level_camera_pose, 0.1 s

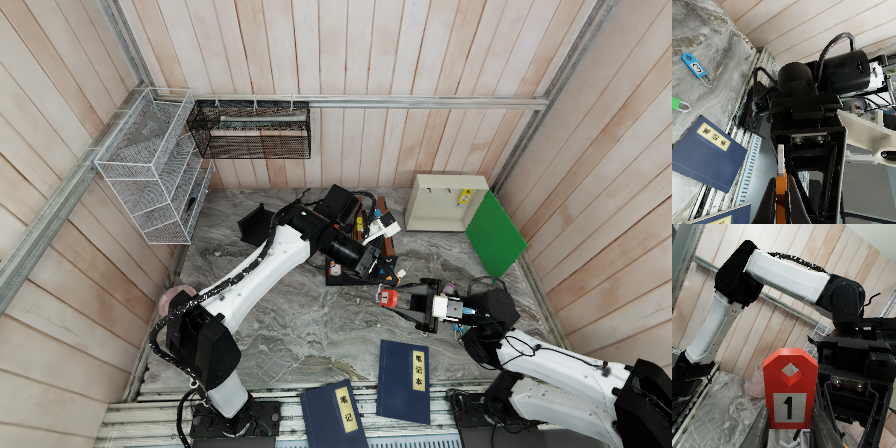R 112 562 264, -96 -26 3, 15 -44 88, 29. L 121 569 308, 84 40 -36, 18 -84 -51, 5. Camera 878, 1 78 62, 100 -1 0
R528641316404474503515456588029 L530642327584540464518416449005

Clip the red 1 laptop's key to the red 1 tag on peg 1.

R529640317404472506518455587000 L529646329583540462519415452000
